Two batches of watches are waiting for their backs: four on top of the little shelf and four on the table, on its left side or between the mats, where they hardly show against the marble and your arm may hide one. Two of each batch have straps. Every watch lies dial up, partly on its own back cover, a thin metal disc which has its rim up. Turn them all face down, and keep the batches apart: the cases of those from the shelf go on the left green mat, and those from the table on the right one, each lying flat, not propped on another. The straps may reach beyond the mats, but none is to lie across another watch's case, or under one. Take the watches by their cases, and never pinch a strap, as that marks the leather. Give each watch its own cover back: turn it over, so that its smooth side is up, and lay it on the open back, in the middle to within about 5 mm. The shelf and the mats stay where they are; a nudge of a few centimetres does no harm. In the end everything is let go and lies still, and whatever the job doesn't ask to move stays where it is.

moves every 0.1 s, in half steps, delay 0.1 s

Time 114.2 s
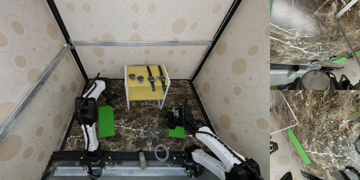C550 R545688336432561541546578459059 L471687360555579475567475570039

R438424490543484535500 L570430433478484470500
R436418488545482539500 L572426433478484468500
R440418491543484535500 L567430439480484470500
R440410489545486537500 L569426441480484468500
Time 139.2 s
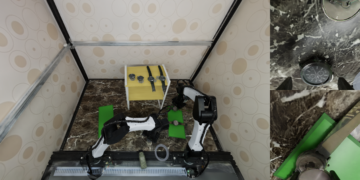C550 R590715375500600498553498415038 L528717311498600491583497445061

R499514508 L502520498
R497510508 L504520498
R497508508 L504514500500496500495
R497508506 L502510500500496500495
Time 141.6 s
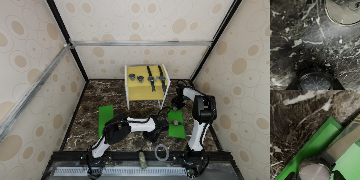C550 R590717376500600498553499415050 L528720310498600491584497446043

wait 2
R500484500 L500488500
R500470500 L500478500
R500442500 L500456500
R500416504 L502436502
R482406488511502505500 L507418505501502492500
R466406468517504510500 L507408507502502488500
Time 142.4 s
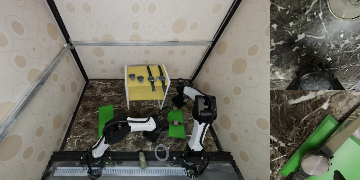C550 R590711377500600498553499415050 L528716310496599491584499446043

R449416446527506519500 L502406514505502475500
R436428439534508528500 L503406524506502465500
R447454462527506525500 L503428522506502469500
R445458479534506528500 L501438526506502463500
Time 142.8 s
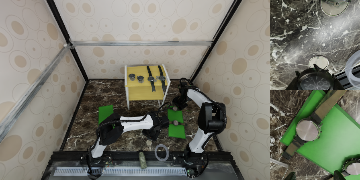C550 R583700365490599508551512415050 L527705312506600494584492447043

R440460485538506534500 L503446526505504459500
R430458468541502541500 L499440528506506451500
R424444469546500545500 L506424535509506442500
R423438477548498548505 L513420537512506438500
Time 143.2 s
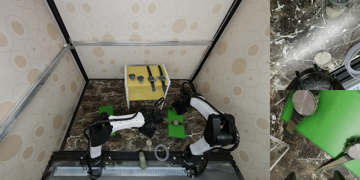C550 R576698357476595522546531417050 L523700315520598495583480447043

R419442478547496551505 L514422534512508438500
R418442476543492553507 L514424533512508438500
R418440476541490553500 L514424533512510438500
R416436476541486553505 L514422533514510436500
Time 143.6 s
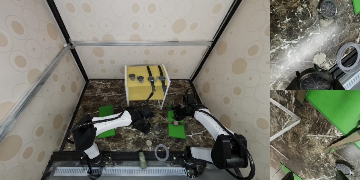C550 R566693349456582536538554425057 L519693319541591498577464447043

R416434474539482556500 L514416533516510436500
R416430472539478556506 L514414531518510433500
R416428470537476556500 L512410531518512433500
R415422468537472554505 L512412529520512433500
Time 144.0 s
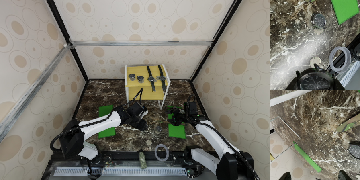C550 R555689342435564542528571435064 L516687323561579501568449447043

R415420466535468554500 L511412527522512433500
R415416466535466552505 L513412523524512433500
R415414464533464552500 L513410523524514431500
R415408464532460550500 L515408522526514430500
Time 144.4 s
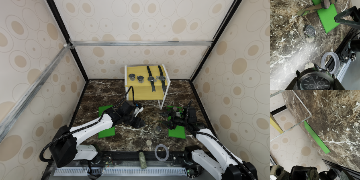C550 R544683335418544536519582446069 L514682326577564503555436447043

R417402468534460550500 L513408521528512430500
R424400475534458548500 L512408517528512430500
R431404478534456546500 L510404515530512430500
R454416488530468535500 L514408512529512442500
